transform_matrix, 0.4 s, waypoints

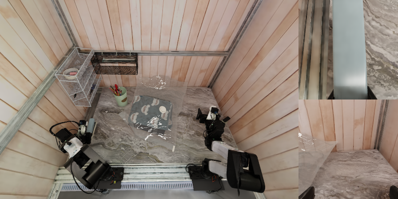R 349 -356 179, 99 -13 -6, -13 -99 0, 92. L 226 463 73, 64 0 -76, 0 -100 0, 32. Camera -121 55 881, 63 -2 -78, -1 -100 1
right matrix: 0.057 -0.129 0.990 0.349 -0.005 -0.992 -0.129 -0.356 0.998 0.003 -0.057 0.179; gripper: 0.092
left matrix: 0.765 -0.003 0.644 0.226 -0.005 -1.000 0.001 0.463 0.644 -0.004 -0.765 0.073; gripper: 0.032

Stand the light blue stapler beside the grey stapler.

right matrix: 0.215 0.373 0.903 0.327 0.164 -0.925 0.343 -0.310 0.963 0.074 -0.260 0.247
left matrix: 0.639 -0.509 0.577 0.233 -0.368 -0.861 -0.351 0.357 0.675 0.012 -0.737 0.173; gripper: 0.021
